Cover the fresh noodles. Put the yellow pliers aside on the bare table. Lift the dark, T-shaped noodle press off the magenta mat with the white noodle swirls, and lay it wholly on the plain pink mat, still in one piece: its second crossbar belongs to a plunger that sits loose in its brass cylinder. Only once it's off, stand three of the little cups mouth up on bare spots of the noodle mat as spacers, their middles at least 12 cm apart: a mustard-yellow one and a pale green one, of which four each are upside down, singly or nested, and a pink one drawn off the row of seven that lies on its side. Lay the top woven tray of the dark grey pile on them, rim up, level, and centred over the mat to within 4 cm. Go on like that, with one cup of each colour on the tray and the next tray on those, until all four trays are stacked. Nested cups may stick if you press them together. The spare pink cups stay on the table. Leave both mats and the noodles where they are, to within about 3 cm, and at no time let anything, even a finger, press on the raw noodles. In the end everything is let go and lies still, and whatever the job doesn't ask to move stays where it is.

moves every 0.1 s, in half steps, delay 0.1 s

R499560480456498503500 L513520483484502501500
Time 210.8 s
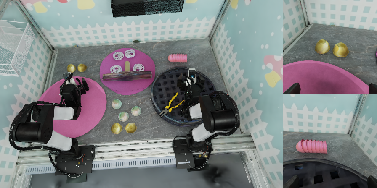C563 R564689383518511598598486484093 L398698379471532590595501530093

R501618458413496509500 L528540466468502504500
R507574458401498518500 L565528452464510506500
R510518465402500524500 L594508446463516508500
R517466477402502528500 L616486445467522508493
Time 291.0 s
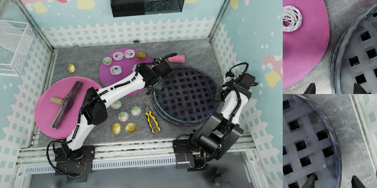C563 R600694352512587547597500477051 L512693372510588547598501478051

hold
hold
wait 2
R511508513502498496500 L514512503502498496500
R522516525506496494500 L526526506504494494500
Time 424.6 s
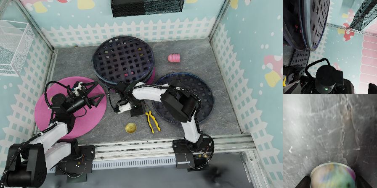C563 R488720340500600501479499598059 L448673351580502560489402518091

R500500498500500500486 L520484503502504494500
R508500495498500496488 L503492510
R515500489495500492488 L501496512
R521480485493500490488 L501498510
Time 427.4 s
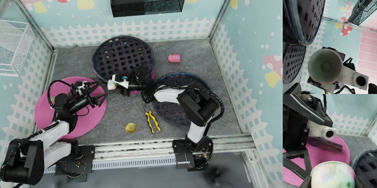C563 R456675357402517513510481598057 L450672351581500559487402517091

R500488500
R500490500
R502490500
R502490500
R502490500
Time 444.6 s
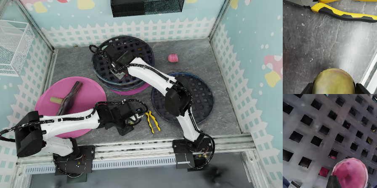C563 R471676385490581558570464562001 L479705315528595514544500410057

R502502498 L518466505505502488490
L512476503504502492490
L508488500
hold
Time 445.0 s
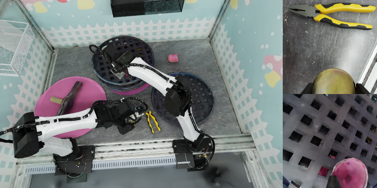C563 R471676384491581557570464562001 L481701316532593516544500410057

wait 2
R498512500
R496524502
R496534502
R498538500
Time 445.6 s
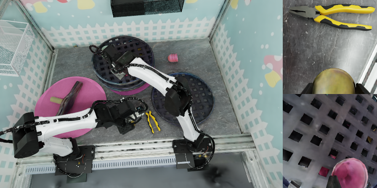C563 R471678384492582557569464562001 L481701316532593516544500410057

R498532500500500500500 L508498504500498494490
R498522500 L517492509503498490490
R496508502 L537480524508494474490
R496504502 L554468539512490461490
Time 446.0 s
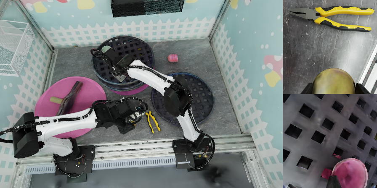C563 R472683384493583556569463563001 L482700316534593517544500410057

R496500502502500504517 L566448564520480441490
R496500502502500502517 L571436585523472425490
R502502496498500500512 L570424599528466412490
R511508491496500496500 L573412609530462402490
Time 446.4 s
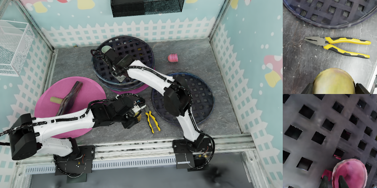C563 R472683384493582556569463563016 L490694327556577532554496416057

R507492480490500499500 L571404609532462398490
R502478468484500503500 L569394610535462394490
R506444472474506524507 L562414606530462402490
R507418480467514544507 L550434599528464408490
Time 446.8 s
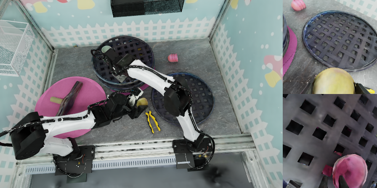C563 R472680382491585553569467564019 L500686342574543553564482425056

R540432496452526559517 L541450585523468421490
R575444511442538569513 L533458574520472431490
R596454510435544574520 L525460556515480447490
R590458498433544578513 L519458543513484457490
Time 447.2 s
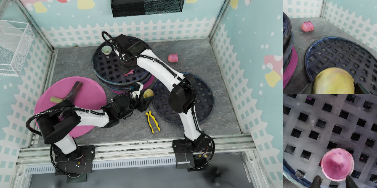C563 R482673387475589537585503553042 L507689353573520565568470433056

R572466474431540582520 L512452529512490467490
R560468464431538584513 L505460518510494475490
R551468453433536586520 L499474510505496482490
R547460455436536588513 L498486508503498488490
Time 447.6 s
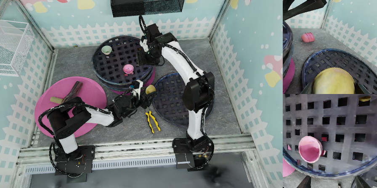C563 R499673386451585516586546520067 L508684356573509568567466434056

R545456457442538589518 L498492506502498492490
R547454461446538589511 L498494506500498492490
R541464452446538589511 L498496506500498494490
R539472446448538591506 L498498504
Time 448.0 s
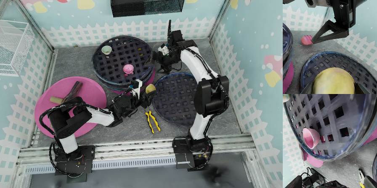C563 R511674380425566509563575480087 L508683357572507569566464434056

R538490432449538587505
R539500424451538583500
R529510418456534571500
R521516415460530560500
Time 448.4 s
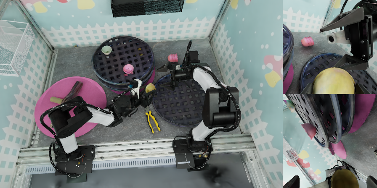C563 R519683366410540515525578442091 L508683357572505569566464434056

R492492433479514543500
R471470452494502530500 L500504500
R471454482507496518500
R478460493509494515500
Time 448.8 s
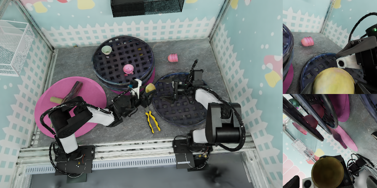C563 R518685357406529519508573432091 L508683357572506569566464434056

R490474495505496510500
R495484492502494508500
R495486488502494508500
R495488488502494508500
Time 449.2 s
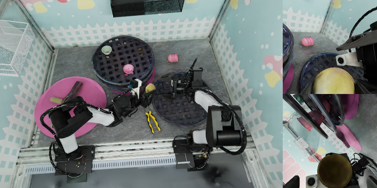C563 R517683358406527520507574433091 L508683357572506569566464434056

R497488490502494506500
R497490492502496504500
R498492494
R500496498
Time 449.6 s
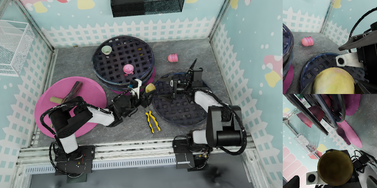C563 R517682357405524518506574433091 L508683357572506569566464434056

hold
hold
hold
hold
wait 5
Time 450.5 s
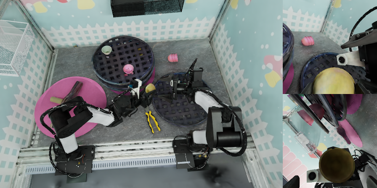C563 R517681356404524518506575434091 L508683357572506569566464434056

R488496505504502500500
R477490511508504500500
R457502507506500500500
R446510505504498500500
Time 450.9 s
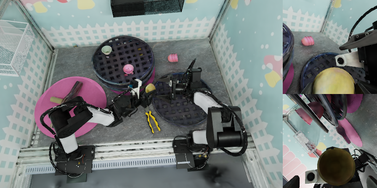C563 R513682355404523516507575435091 L508683357572506569566464434056

R453516509502498500500
R465522516498502500500
R485512519500506500500
R493502516502506500500
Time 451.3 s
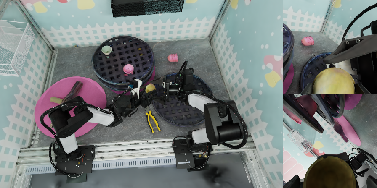C563 R507685355403523512510574434091 L508683357572506569566464434056

R499496514504506500500
R499498512502506500500
R499500510502506498486
R499500510500506498486
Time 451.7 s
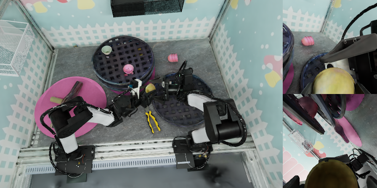C563 R506684356404523513509575434085 L508683357572506569566464434056

R500502506500504498478
R500502504500502500485
R500502502500502500478
R500502502500500500485
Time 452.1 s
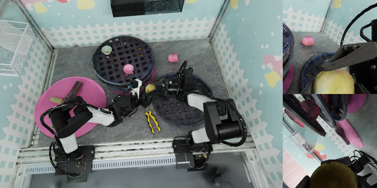C563 R506685357404523515508575434061 L508683357572506569566464434056

R500502500500500500490
R500502500500500500491
R500502500500500500491 L500498498500500500514
L500498500500500500507
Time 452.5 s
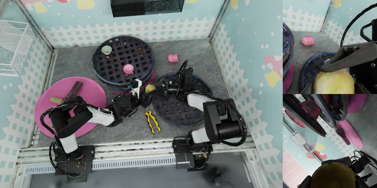C563 R506685357404523515508575434059 L508683357572506569566464434057

L500498500500500500521
L500498500500500500514
R500504492500496498490 L500494500502500498509
R501508486500494498490 L498492500
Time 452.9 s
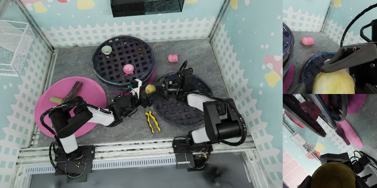C563 R506685357404523515508575434059 L508683357572506569566464434079

R518528501501498488490 L483492485
R535542516501502480490 L468492470
R550510567524508463490 L457492457
R557466614551512451490 L455482453502500496500
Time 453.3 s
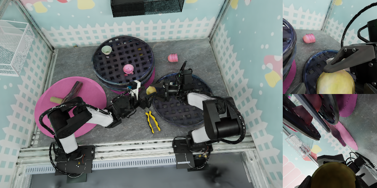C563 R510690359406531516513574434059 L504686355572509569567464435079

R555424646574512436490 L470472470504500494500
R555420652581512425490 L485474481504500494500
R543448645575512416490 L495482490504500494500
R531470640572512408490 L495488492
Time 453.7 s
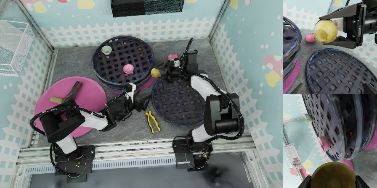C563 R515675382418543537531588465059 L501684352572508569567464435079

R514492631568510404490 L495490490
R500496626566508400490 L495492490
R490500624564508398490 L497492492
R488498626563508396490 L498488496
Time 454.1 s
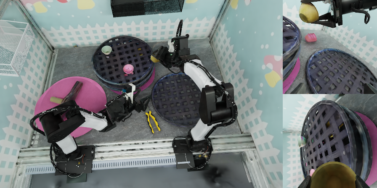C563 R513673403441558557567574494059 L501684351572507569567464435079

R465504616559506395490 L498488498
R445508609554506397490 L498494500
R430512594546504409490
R427510584541502422490 L500504500
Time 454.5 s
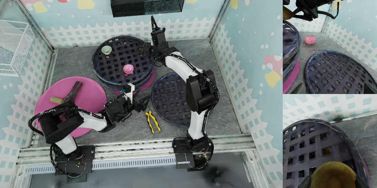C563 R498677421471561573595528514059 L500682351572505569566463434079

R450502565532504442490 L500504500
R471494550527506458490 L500504500
R496484534518506475490 L500504500
R509478525513506485490 L502504500
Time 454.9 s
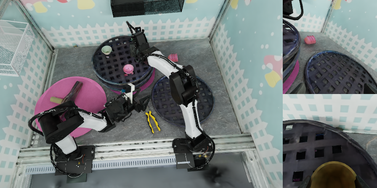C563 R489682428484558580598503518059 L500682351572505569566463434079

R513476519510506493490 L500504500
R509478515508506497490 L502504500
R507480514506504498490 L500504500
R505480512506504498490 L502504500
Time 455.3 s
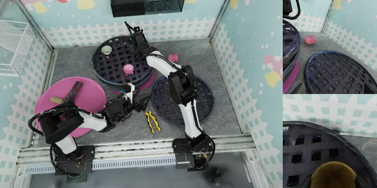C563 R490681429487557581599500516059 L500682351572505569566463434079

R503484510 L502504500
R506494506 L500504500
R504502504
R502504502
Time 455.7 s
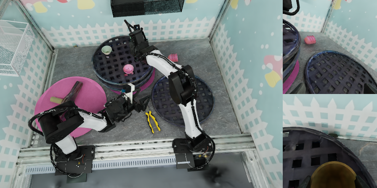C563 R490678430488555583599499515059 L500682351572505569566463434079

hold
hold
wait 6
R515518489486516499490
R530536476474530498490
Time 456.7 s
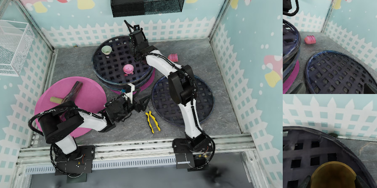C563 R490679430488555583599499515059 L500682351572505569566464434079

R521530485472540502490
R505524490474540506490
R490522495482532507490
R491528491484524505490
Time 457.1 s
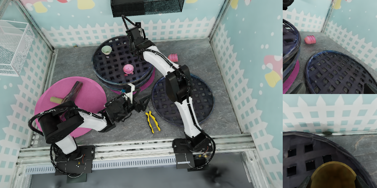C563 R490677432499561579600504498059 L500682351572505569566464434079

R503540484486516501490
R509542485488512499490
R511540485490508497490
R509540485490506495490
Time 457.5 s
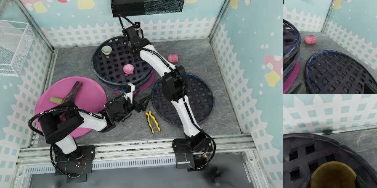C563 R489680432503563578600506492059 L500682351572505569566464434079

R509536485490504495490
R507532486492504496490
R507530486492504496514
R507528488492504496506
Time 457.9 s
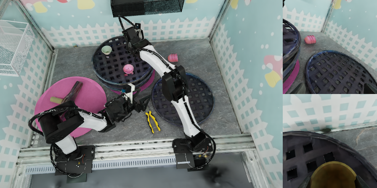C563 R490681431503564577599505491060 L500682351572505569566464434079

R505526488492502496517
R505526488492502496511
R507530484490502493508
R509530483488502493500
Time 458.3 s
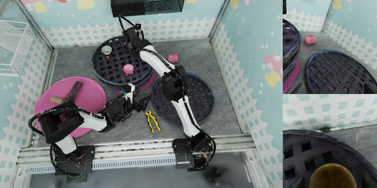C563 R490682431505565576599504490078 L500682351572506569566464434079

R503500484492500496500
R499470486498500500500
R512436475502500504500
R526408466505498508500
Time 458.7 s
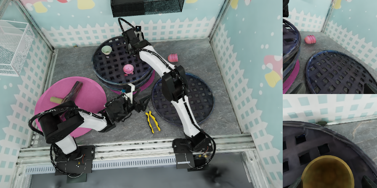C563 R491684428507568573599501490078 L500682351572506569566464434079

R570414436502500508495
R605414416500502508495
R624426409499502510492 L498518502496498508500
R631438422501502512495 L494536504491494515500
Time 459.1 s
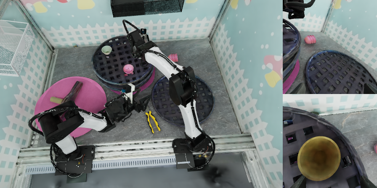C563 R505679414509573568599499488071 L500683351572506569566464434079

R625460426499500510494 L489564513480486531500
R617478423497496510500 L487584523471478542500
R611492421498494508493 L496588540464470556489
R611502421498492508495 L503580552460462564489
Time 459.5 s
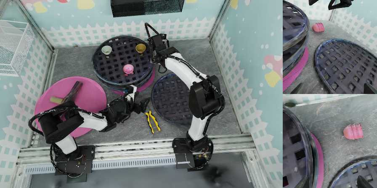C563 R526679402511576563599499484065 L499693352566524572575469442077

R609508423498492508494 L516570563458458568485
R605512424498490506500 L518576565455456573490
R603514424500488506494 L520572563460458568488
R601516424500486506495 L518564559464462560493
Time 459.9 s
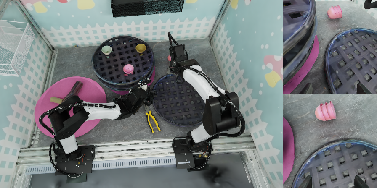C563 R550686385513582556598498480056 L509699366539554574591486462057

R601518428500486506495 L509548545473470544493
R600522432502484504500 L506530534482476531500
R598528434502482502500 L489514517491482519500
R596534434502482500500 L486504507495488512500
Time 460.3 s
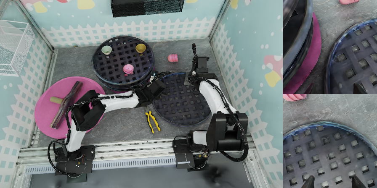C563 R571694370513585551597499477052 L515706372522567570596498472050

R598536436502484500500 L484496503500490508500
R600538438504486500500 L490490505502492504500
R592534444504490500500 L494488508502492500500
R579528453504492500500 L497486510504492498500
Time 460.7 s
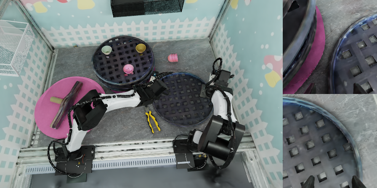C563 R592703356515588545596498471052 L512707372518570569596501473050

R554518471506490500500 L500486508504494498500
R537514482506490500500 L500490506
R514504497508488500500 L500496504
R502496506508488500500
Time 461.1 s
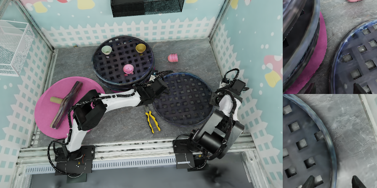C563 R600708349516589542595498469052 L512705373517568571597501476050

R493490512510488501500
R491490511508490502500
R493490512508492502500
R493490510508492502500
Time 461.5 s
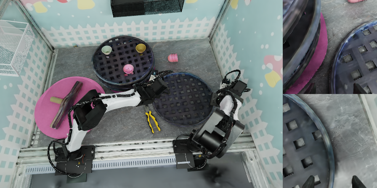C563 R600708350515589543596498472052 L512705373517568571597501476050

R495492510508494502500
R498492508506496500500
R500494506
R500496502
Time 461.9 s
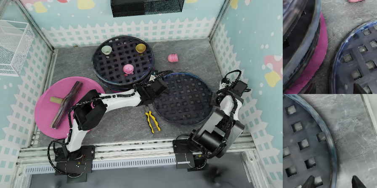C563 R600707351513588546597500474052 L512705373517568571597501476050

R500496500
hold
hold
hold
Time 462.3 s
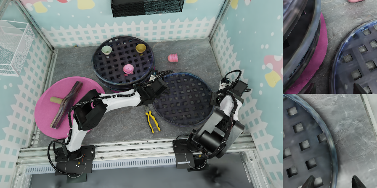C563 R600707351513587547597500474052 L512705373517568571597501476050

hold
hold
hold
R507510510502496498500 L500520492488496501500
R515518523506492494500 L499540484476492503500
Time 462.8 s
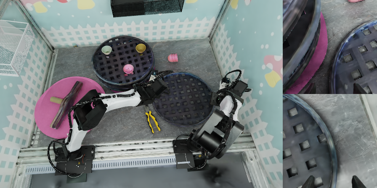C563 R600706351513587547597499475052 L513705373516568571597501476050

R511540521504492496500 L503556484474492504500
R505558512500494500500 L499566484476494505500
R500554506 L495560486482496505500
R500540506500496502500 L493548488488498503500
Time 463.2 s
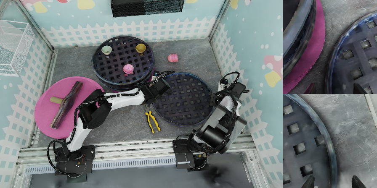C563 R600714352512587547597499477052 L514713372513575564598502479050

R502524506 L495530492492498500500
R500520506500498502500 L496522494494498500500
R498518502 L494518494
R498514500 L494516494
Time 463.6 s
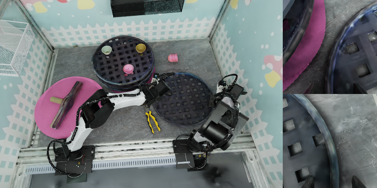C563 R600716353512587548597499478052 L513716371512577563598502480050

R498512500 L496512494
R498510500 L496510496
R498510500498498502484 L496510496496500500486
R496510500498498502484 L496510496496500500486
